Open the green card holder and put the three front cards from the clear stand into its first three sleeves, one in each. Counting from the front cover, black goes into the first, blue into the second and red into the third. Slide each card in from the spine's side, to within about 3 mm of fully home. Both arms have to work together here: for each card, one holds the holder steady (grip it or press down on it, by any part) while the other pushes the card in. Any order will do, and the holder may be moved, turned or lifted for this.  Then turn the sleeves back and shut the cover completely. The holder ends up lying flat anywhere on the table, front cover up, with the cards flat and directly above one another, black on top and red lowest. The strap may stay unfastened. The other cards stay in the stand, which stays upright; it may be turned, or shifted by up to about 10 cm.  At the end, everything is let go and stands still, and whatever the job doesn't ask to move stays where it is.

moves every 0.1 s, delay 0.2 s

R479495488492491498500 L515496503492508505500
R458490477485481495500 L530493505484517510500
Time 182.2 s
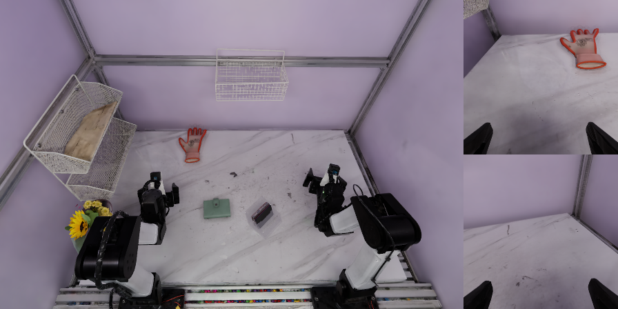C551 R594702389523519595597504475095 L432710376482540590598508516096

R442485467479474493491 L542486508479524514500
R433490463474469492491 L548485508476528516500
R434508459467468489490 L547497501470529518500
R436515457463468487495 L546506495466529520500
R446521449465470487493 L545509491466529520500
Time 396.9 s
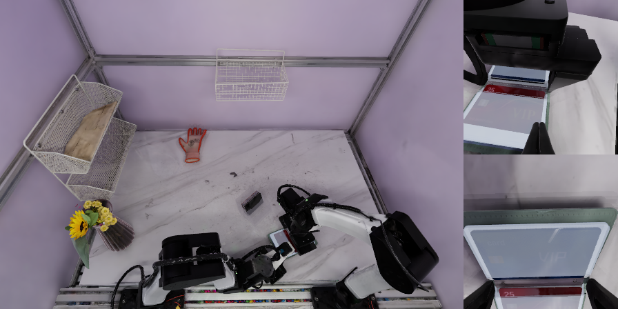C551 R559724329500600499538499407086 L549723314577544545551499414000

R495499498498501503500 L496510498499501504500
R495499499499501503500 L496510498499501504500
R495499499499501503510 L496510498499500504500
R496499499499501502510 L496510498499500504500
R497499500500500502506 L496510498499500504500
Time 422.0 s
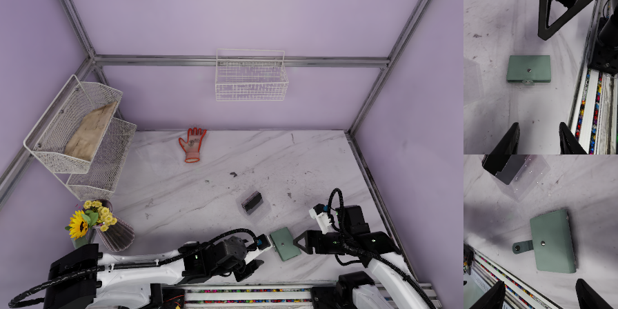C551 R560703320441577525581556518069 L523700307571565528537500407040

R483472515514494511500
R487480512511495508500
R491486509508497506500
R495491508505499504500
R497494506504500502500
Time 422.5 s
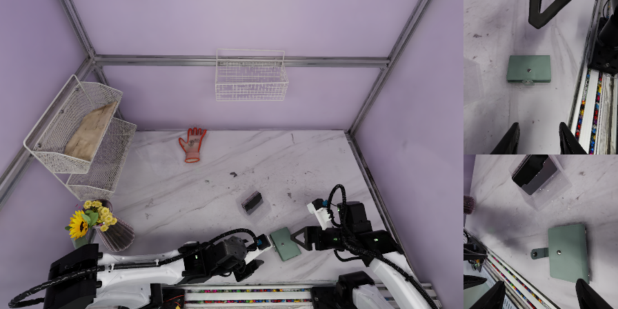C551 R555696323433568528574561528069 L523700307571565528537500407040

R499497504
R501499502
hold
hold
hold
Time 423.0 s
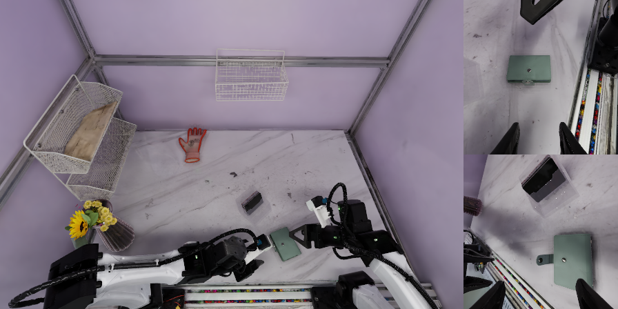C551 R554695324431566530572561532069 L523700307571565528537500407040

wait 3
R501502500
R501502500
R501502500
R501502500
hold
hold
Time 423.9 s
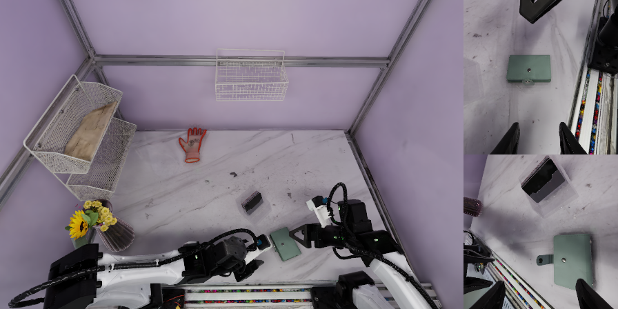C551 R555695325431566531573561531069 L522700307571565528537500407040

hold
hold
hold
hold
hold
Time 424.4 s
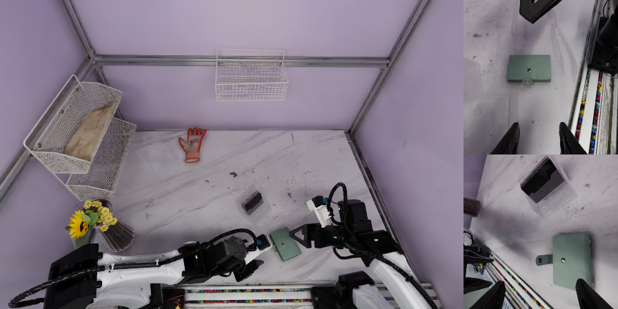C551 R555695325432566531573561531069 L522700307571565528537500407040

hold
hold
hold
hold
hold
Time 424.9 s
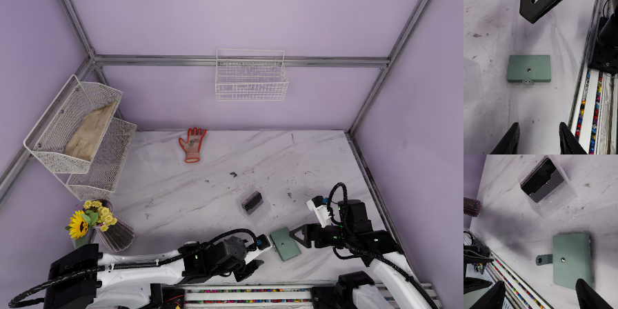C551 R555695325432566531573561531069 L522700307571565528537500407040

done
